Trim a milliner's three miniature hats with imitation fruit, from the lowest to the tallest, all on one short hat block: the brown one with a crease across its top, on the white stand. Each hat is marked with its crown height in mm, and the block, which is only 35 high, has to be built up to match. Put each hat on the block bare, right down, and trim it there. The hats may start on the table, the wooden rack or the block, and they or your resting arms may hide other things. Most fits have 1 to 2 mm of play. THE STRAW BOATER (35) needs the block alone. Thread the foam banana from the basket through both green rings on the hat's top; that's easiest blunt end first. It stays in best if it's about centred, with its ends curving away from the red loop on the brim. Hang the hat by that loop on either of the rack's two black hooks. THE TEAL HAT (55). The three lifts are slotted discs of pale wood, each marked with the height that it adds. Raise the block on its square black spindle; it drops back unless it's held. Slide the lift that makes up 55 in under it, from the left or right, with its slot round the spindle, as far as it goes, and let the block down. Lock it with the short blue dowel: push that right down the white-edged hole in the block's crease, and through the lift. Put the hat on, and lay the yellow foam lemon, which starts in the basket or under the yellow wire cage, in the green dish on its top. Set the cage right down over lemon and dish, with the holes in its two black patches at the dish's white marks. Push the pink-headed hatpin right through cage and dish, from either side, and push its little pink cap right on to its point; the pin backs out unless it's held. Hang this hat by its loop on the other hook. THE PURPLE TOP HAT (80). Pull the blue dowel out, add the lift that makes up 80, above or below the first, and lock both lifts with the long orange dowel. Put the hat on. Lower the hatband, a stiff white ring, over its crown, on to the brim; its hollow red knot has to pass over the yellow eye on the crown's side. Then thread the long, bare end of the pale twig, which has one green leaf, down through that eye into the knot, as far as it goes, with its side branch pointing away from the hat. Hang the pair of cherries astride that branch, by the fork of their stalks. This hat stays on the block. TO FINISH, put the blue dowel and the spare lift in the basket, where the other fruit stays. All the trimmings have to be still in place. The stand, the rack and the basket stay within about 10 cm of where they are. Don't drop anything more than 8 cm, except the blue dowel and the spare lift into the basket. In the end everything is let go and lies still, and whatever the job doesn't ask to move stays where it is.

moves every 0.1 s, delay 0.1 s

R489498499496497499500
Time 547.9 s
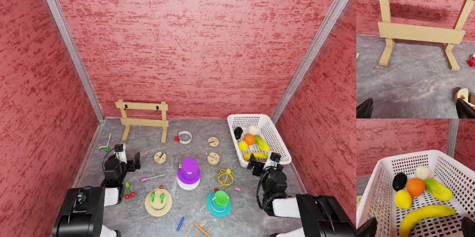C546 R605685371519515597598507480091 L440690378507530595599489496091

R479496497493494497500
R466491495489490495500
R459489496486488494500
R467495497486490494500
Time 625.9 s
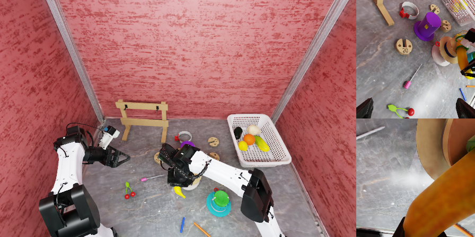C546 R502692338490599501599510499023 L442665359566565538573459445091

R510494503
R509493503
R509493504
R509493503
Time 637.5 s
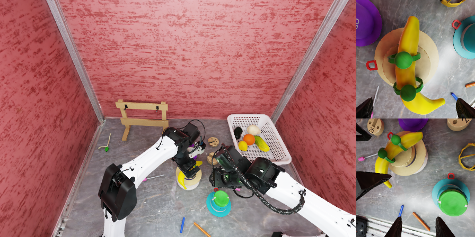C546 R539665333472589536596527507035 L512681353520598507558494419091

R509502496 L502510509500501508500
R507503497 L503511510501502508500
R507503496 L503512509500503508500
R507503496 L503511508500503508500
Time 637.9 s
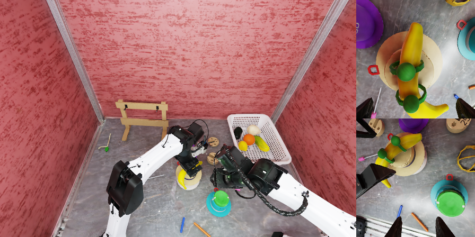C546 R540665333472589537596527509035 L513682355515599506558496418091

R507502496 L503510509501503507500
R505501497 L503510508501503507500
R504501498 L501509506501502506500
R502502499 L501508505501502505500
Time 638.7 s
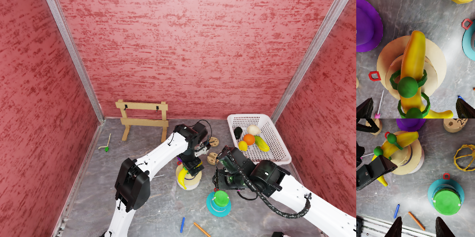C546 R542665332473589537596525509035 L515684357510599504556498417091

L500506503501501503500
L499504502
L500501501
L500499501
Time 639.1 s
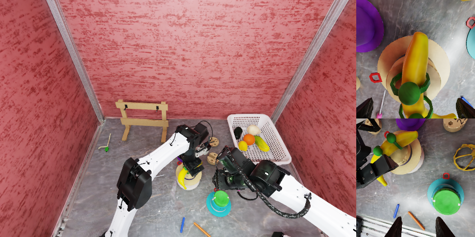C546 R542665332473589537596525509035 L515686357508600505555500416091

hold
hold
hold
hold
L506501503500502499480
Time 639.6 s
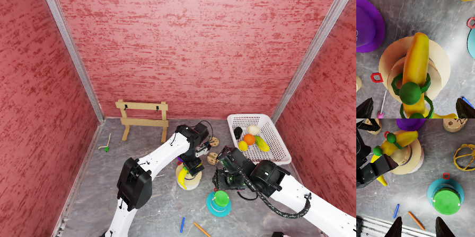C546 R542665332473589537596525509035 L515686358507600505555500416091

L513501507501504498480
L519502510501506497488
L521503509501507496500
L521502508501507496500
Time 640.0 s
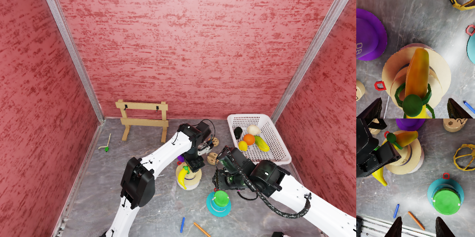C546 R542665332473589537596525509035 L519686361509599507552501414071

L520502506501507496500
L516501504500506496500
L513504502499505496500
L511505502499504497500
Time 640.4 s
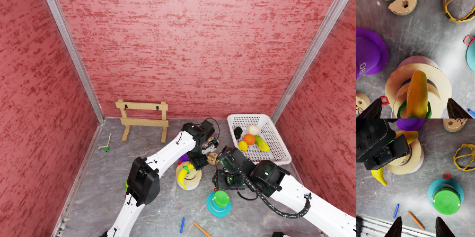C546 R542665332473589537596525509035 L524687364512599509547502412071

L512506502499504497500
L511505502500503497500
L509506500499502497480
L508507500500501496480
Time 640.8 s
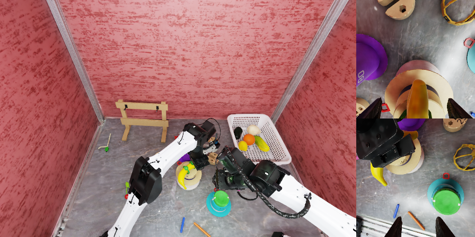C546 R542665332473589537596525509035 L525688364513599508544502410066

L507509500499501497489
L506511499499501497500
L506506499499501497500
L505506498
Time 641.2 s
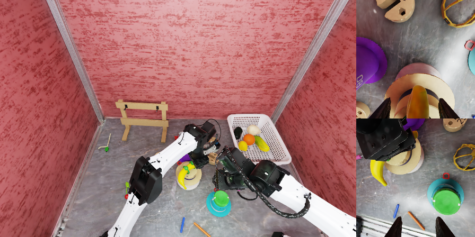C546 R542665332473589537596525509035 L526690365513599509543502410051

L504503498
L504503498
L503503497
L503503497
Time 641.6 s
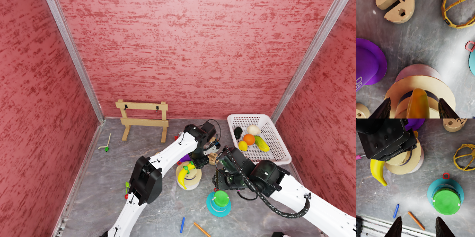C546 R542665332473589537596525509035 L526690365514599509543502410051

L503501497
L503498499
L502497500
L501497500
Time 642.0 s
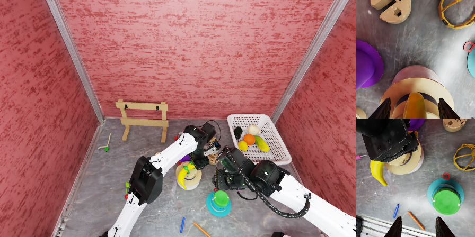C546 R542665332473589537596525509035 L527692364515599507543500410051

L500497500
L500498500
L499498500
L499498500
L499498500
L499498500
L500498500
L500497500
L500497500
L500497500
L500497500
L500497500
L500498500
L500498500
hold
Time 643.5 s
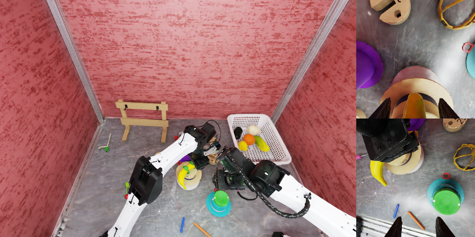C546 R542666332473589537596525509035 L527691364516598507543500410051

hold
hold
hold
L499500500500500500465
L499500500500500500465
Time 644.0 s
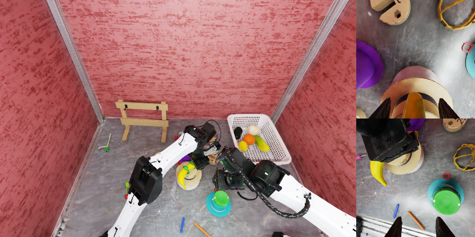C546 R542665332473589537596525509035 L527691364516598507543500410043

L499500500500500500481
hold
hold
hold
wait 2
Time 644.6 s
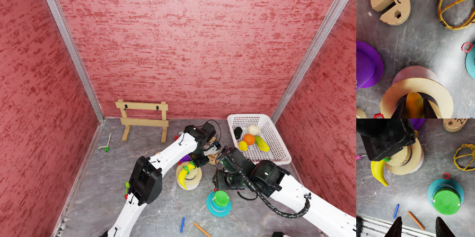C546 R542665332473589537596525509035 L527691364516598508543500410016

hold
L501501501500501500500
L502501501500503500500
L504501501500504500500
L505500501500505500500
